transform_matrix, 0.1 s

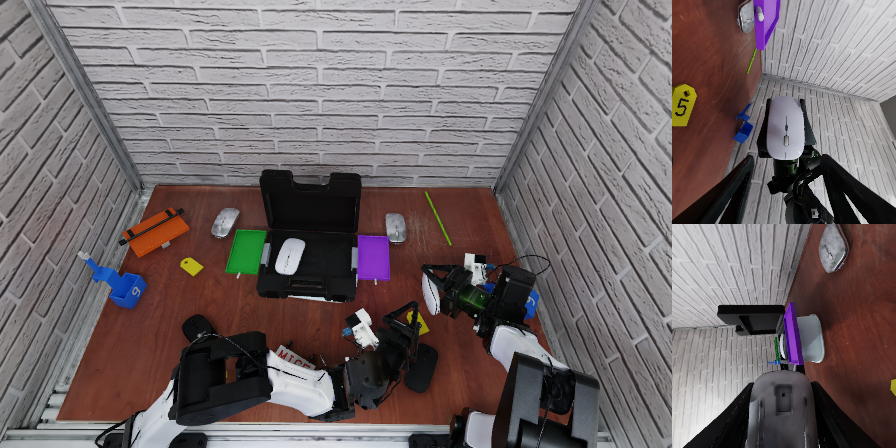R 321 -258 158, 65 72 -22, -14 -18 -97, 56. L 221 -213 162, 82 -58 0, 13 18 97, 72. Camera -119 -43 881, 63 -1 -77, 0 -100 2
right matrix: 0.747 -0.135 0.651 0.321 -0.665 -0.180 0.725 -0.258 0.019 -0.974 -0.225 0.158; gripper: 0.056
left matrix: 0.565 0.127 0.815 0.221 0.795 0.182 -0.579 -0.213 -0.222 0.975 0.002 0.162; gripper: 0.072

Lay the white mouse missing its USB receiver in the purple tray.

right matrix: 0.743 -0.144 0.653 0.322 -0.669 -0.181 0.721 -0.259 0.014 -0.973 -0.231 0.155; gripper: 0.045
left gripper: 0.073
